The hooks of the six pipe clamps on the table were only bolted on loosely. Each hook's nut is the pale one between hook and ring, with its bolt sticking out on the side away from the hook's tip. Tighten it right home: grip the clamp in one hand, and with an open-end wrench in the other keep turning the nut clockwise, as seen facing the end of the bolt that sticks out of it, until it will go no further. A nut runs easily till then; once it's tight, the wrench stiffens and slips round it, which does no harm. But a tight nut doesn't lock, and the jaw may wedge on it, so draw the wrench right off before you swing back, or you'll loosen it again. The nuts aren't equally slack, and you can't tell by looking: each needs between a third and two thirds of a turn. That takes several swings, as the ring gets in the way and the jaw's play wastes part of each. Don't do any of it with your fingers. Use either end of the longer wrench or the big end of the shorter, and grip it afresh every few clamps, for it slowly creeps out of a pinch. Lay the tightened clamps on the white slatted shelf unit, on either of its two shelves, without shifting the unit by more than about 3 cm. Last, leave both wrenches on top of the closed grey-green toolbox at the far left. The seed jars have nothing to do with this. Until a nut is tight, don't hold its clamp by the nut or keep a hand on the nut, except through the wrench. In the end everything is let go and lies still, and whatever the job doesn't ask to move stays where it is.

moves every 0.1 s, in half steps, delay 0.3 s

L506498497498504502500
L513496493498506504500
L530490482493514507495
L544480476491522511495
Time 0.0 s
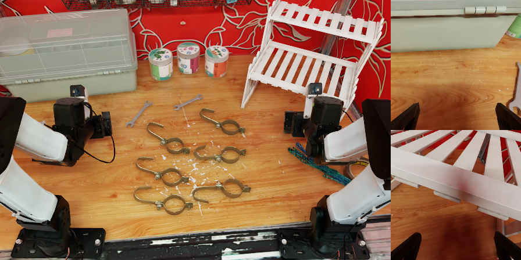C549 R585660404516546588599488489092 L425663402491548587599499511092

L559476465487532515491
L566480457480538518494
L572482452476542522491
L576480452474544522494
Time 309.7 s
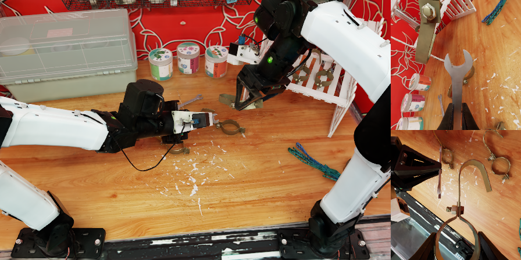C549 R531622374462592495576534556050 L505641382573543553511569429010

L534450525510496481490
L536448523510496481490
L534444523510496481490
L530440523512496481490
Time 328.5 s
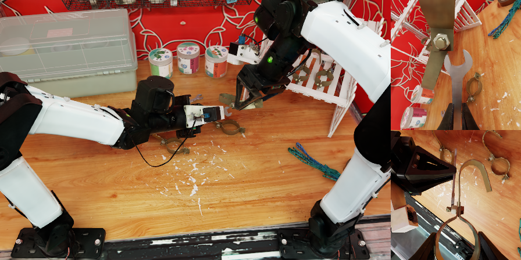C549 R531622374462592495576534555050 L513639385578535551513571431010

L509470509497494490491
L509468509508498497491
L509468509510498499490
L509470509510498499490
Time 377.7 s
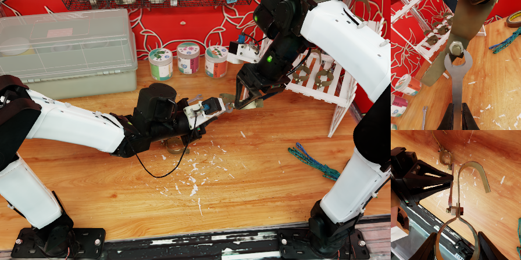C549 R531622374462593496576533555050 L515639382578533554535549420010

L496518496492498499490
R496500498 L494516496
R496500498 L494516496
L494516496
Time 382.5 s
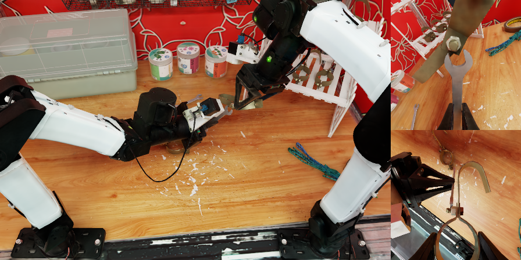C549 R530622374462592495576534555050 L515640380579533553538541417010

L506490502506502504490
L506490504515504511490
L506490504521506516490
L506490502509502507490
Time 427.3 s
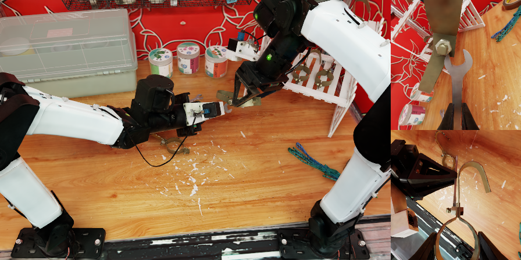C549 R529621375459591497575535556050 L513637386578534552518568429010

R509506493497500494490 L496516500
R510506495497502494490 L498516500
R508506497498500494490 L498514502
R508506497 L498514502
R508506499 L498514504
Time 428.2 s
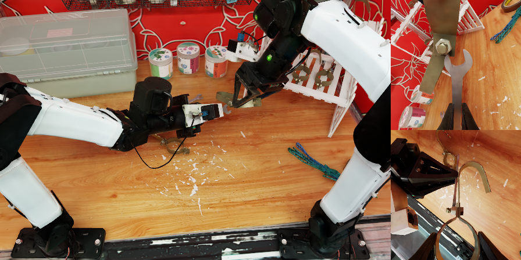C549 R529621374459591496575536556050 L513637385580532552518569430010

L496508502
R494492503 L494520498493498507490
R492490503502500506490 L496518498493498507491
R494490503502500506490 L496518498494498505491
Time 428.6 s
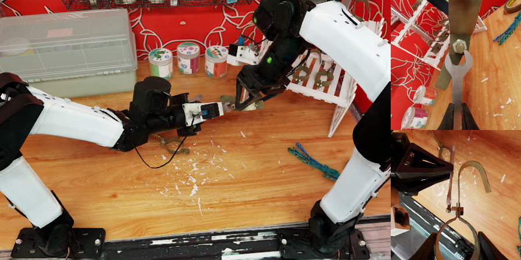C549 R531623374463593495577533555050 L514636386580530552520570431010

R494492505 L496518498496498506491
R494492505 L496518498496498506491
R494492505 L496518498496498506491
R496492506 L496518496496500506491
R496490504 L496516496496500506491
R496490504 L498516496496500506491
R496490502 L498514496496500506491
R496492502 L498514496496500506491
R496492502 L498514496498500506491
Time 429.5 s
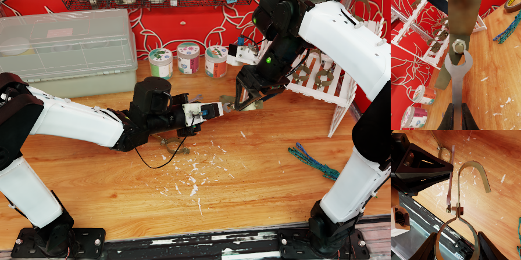C549 R531623374463593494577533555050 L513637386579530553520569431010

R496492504 L498514496498502506491
R496492504 L498512496
R496494504 L498512496
R494494502 L498510496
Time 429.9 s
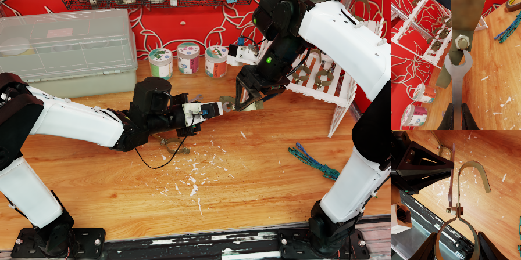C549 R531623374463593493576534555050 L513637386579531554520569430010

R498496502 L500504498
hold
R502498504 L502496500
L502496500
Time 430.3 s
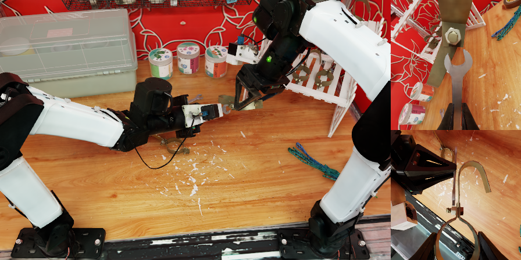C549 R530622374462592493576535555050 L513639386578533553519568429010

L502494500
L498496498
L492496497500500496490
L497490494
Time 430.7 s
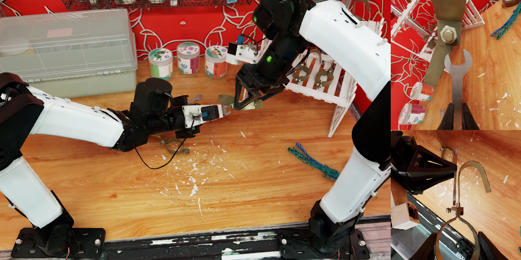C549 R530622374462592494576535555050 L512639386578534553518569429010

L501486492
L505484490
L507486493
L508488497
L508486499502500500490
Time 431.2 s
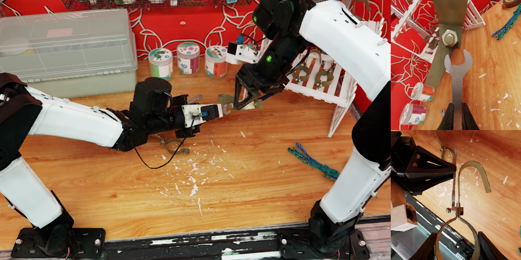C549 R530622374461592494576535555050 L512638386578533553518569430010

L506486500
L504488500
L502492498496498498490
L502490498491496493490
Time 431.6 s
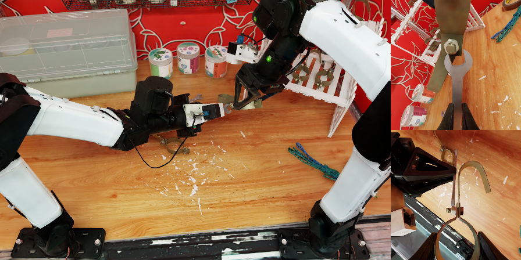C549 R530622374462592494576535555050 L514637385578533553518569430010

L502490498487494489490
L502490498483492487490
L502490498494498496490
L500490500508502503490
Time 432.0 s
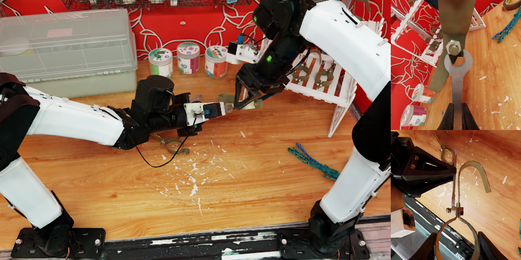C549 R530622374462592494576535555050 L514637386578533553519568429010

L500490500517504507490
L500492500523508512490
L500490500512502505490
L500488498498498496490
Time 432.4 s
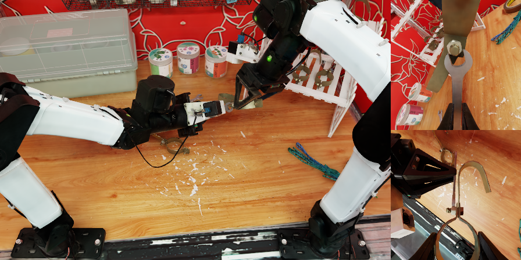C549 R530621374462592495576535556050 L514637385578534552520566428010

L500488498487494489490
L502488498481492484490
L502488496491496491490
L504486496502500498490
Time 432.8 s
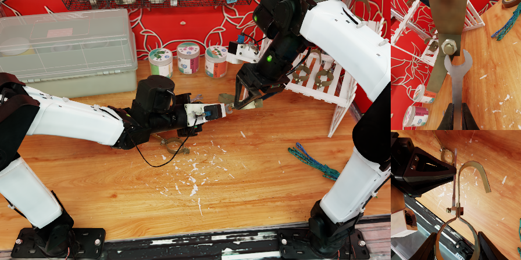C549 R530621374462592495576535555050 L514637385578534553517570431010

L504486496506502500490
L502486498
L502486498
L502488498
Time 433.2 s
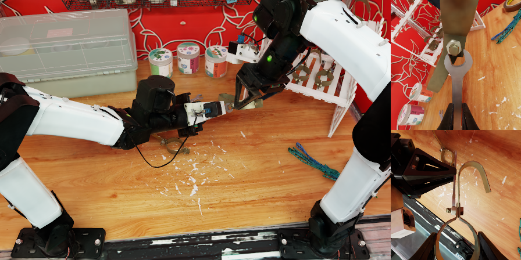C549 R530621374462592495576535555050 L514637385578534553520567428010

L502488498
L502488498
L502488498
L502488498
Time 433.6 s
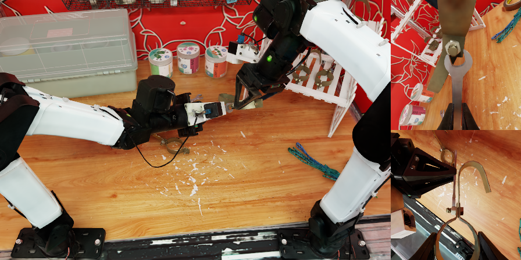C549 R530622374462592495576535555050 L514637385578534553519568429010

L502492498
hold
hold
hold
hold
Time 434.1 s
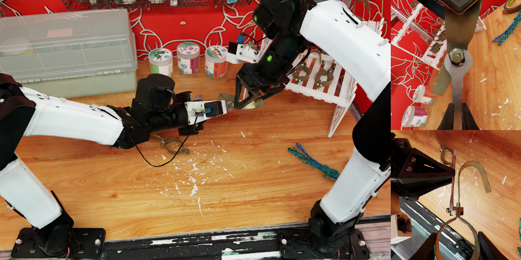C549 R530621374462592495576534556050 L514635385578532553519569430010

hold
L502502498496498498490
L504500496492496495490
L506498495489496493490
L507496493487494493490
L506494497492496495490
L504494500500498500490
L502490504508502505490
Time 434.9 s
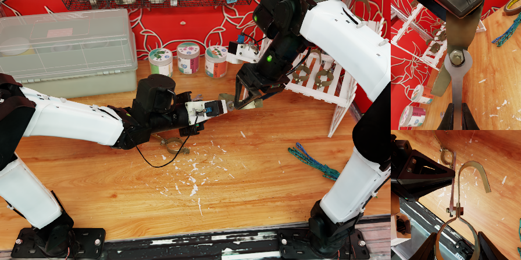C549 R530621374462592495576534555050 L515635384578532553521566428010

L500488506515506509490
L499484510525510514490
L499480512532514521490
L501476512538516523490
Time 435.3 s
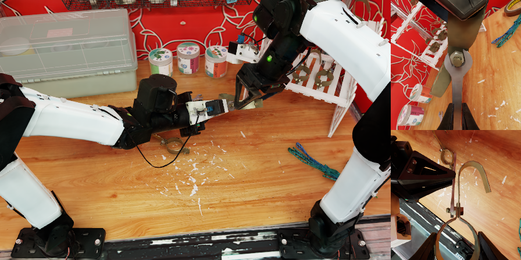C549 R530622374462592495576534555050 L515635384578533553521566428010

L501474512542518526490
L501472510544520528490
L501472508544522528490
L504476504536520525490
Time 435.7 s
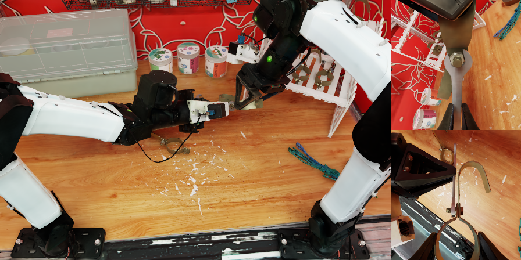C549 R531622374462592494576534555050 L515633386577533554510577437010

L504478502530518521490
L506484497521514514490
R500502496 L507490493515512509490
R500502496 L507492491510510505490
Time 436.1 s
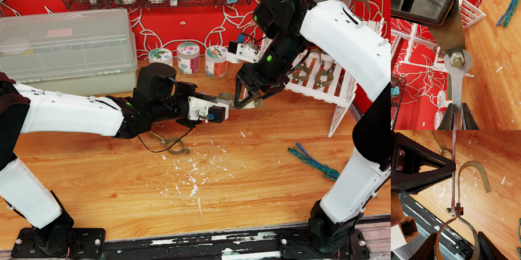C549 R530621375462592495576534555050 L515630389577533555497588452010

R500502496 L505494490508510505490
R500502496 L503494492506508502491
R500502496 L505494492506508502491
R500502496 L505496492504508502491
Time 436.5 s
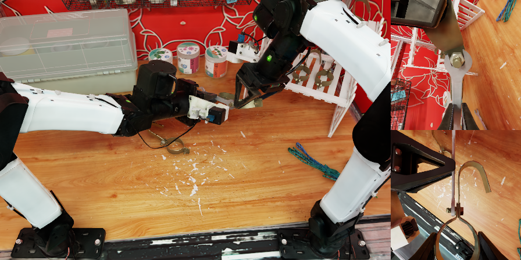C549 R530621375462592496576534555050 L515629389577533555492590457010

L505496492502506500491
L502498494
L502498494
L502498496
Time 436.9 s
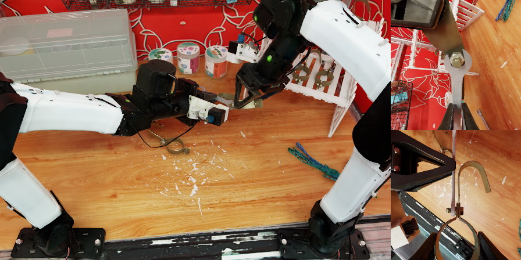C549 R530621374462592495576535555050 L515628389577533555490591459010

hold
hold
hold
L500502498494500496491
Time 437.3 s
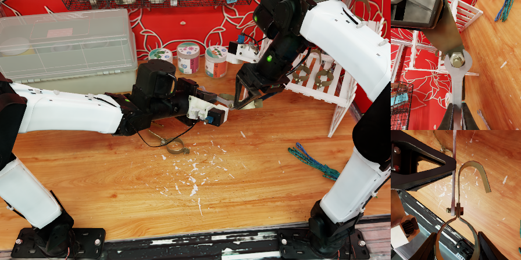C549 R530622374461592494576535555050 L515628389578533554489591460010

L498506498489496491491
L496512498481494486491
L494520498473490482491
R502500504 L490522501475490482491
R502500506 L487522507481492486491
R502500506 L483522511495486482490
R502500506 L481522512504480480490
R502500504 L479524514510476479490
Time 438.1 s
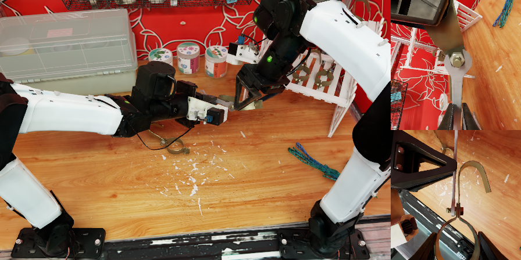C549 R530622373461592493576536555050 L515630388579533552494588453010

R506500504 L478524522498486494490
R508500503 L480528526485498509490
R510500503500506496490 L486530523472510522490
R510502501500506496490 L490532519465518529490
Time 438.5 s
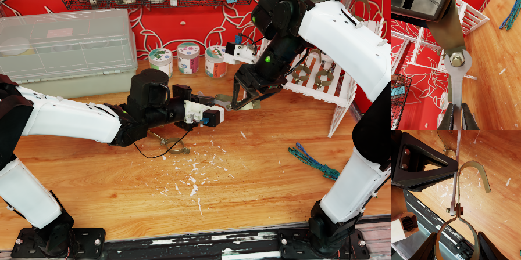C549 R529621373460591494574536557050 L513630388580525555503589455010

R510502497498504496490 L489532513481502516490
R513504493497502494490 L488534505496486500490
R511508491497500494490 L488536503500482494490
R511506493497500494490 L483536509500480498490
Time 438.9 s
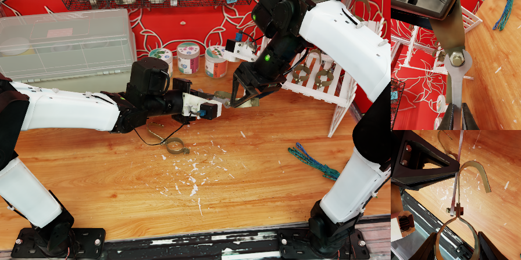C549 R528621375458591496574536556050 L513629390582533547494586449010

R508506499 L481534514496482502490
R506502502 L480532518496484504490
R504502504 L480532518494484503490
R504502504 L480530518494484503490
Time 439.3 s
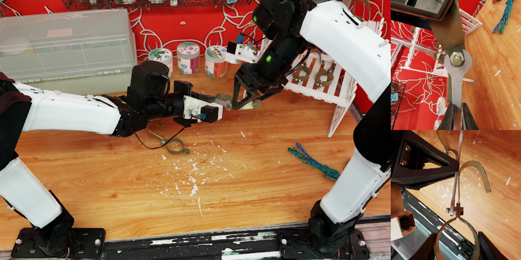C549 R529621373459591494575537555050 L514630388583530548497587451010

R504502504 L483530517494484503490
R506502502 L483530515494488505490
R506502500 L485530513493490507490
R506502498 L487528511493492507490
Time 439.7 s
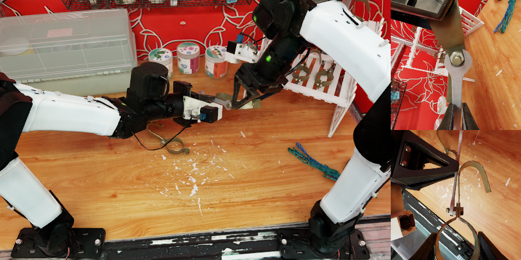C549 R529621374459591495575537556050 L514630388582529549498587451010

R504502496 L487528509495492508490
R504502496 L487526507495494508491
R504502494 L487526507495494510490
R502502494 L490526505495496510490
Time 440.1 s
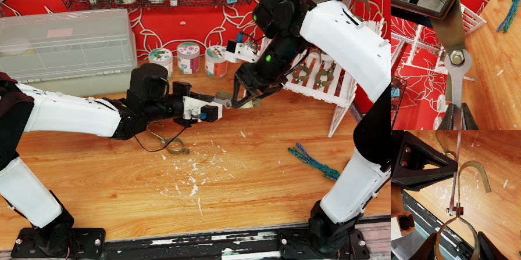C549 R529621375460591496575535556050 L513630389582528550501587451010

R502502494 L490526505495496510490
R503500492 L490524505495496510490
R503500492 L490524505495496510491
R503500492 L490524505495496508491
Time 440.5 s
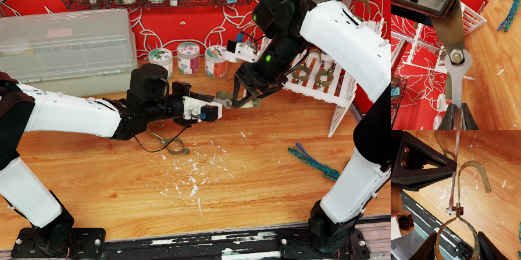C549 R529621375460592497575535556050 L513630389581528551501587451010

R503500492 L490524505495496508491
R501500492 L490524505495496508491
R501500492 L490522505495496508491
R501500492 L490522503495496508491
R501500492 L490522503495496508491
R501500492 L490522503495496508491
R501498492 L492520503495496508491
R488494495498498506490 L500506500
R466488503503494516490 L525468488507510491491
R463488507505496518490 L531452488511512485490
R465488509505496518490 L529452490511512485490
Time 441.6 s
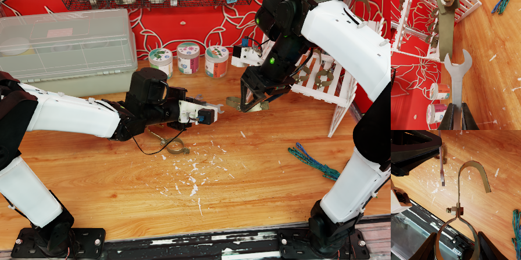C549 R535623373469595494579529553050 L508639392574538555497584446010

R467488507505496516490 L525454492509510487490
R476490502503496512490 L518460495509508489490
R484494501501498508490 L512468501507504493490
R492496499 L506476502504502494490
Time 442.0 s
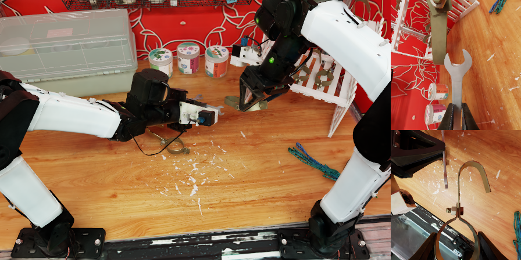C549 R533623374466594495578531554050 L509638391575538554497584446010

L502486500
L500494500
hold
hold
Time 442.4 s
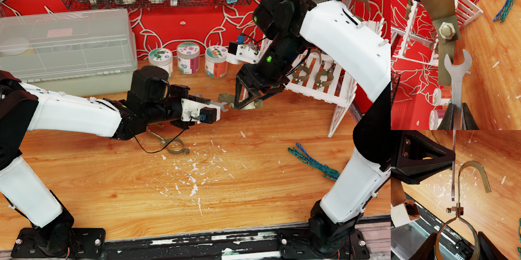C549 R530622374462592495576534555050 L511635391578533553499586448010

hold
hold
hold
hold
hold
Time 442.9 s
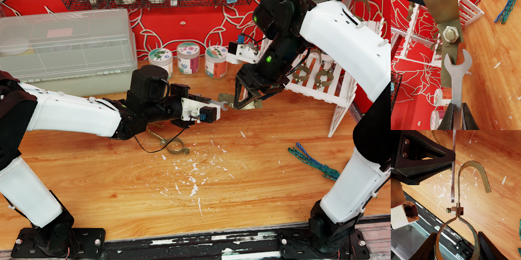C549 R530622374462592495576534555050 L511634391578532553499586449010

R508496505502504498490 L492500497
R513492511504506498490 L486500495
R530484527510516495490 L466498493
R545476540519524493490 L448502492496496502490
R558466553525532490490 L426512494492492503490
R563462559529536488490 L410524501488488503490
R552466552525532490490 L422532502488490505490
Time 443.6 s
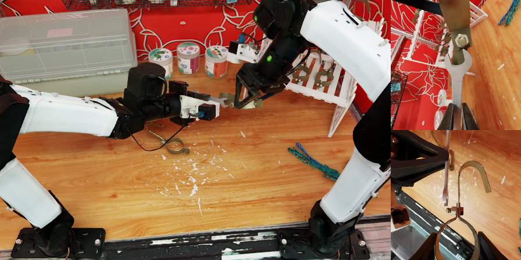C549 R531621375462592497578534553050 L510629390579529554501587451010

R550470552525530490490 L421536504486490505490
R550472554525532490490 L421536506484490503490
R552470556527532490490 L415534507482490503490
R555464559529534490490 L411532509482488501490
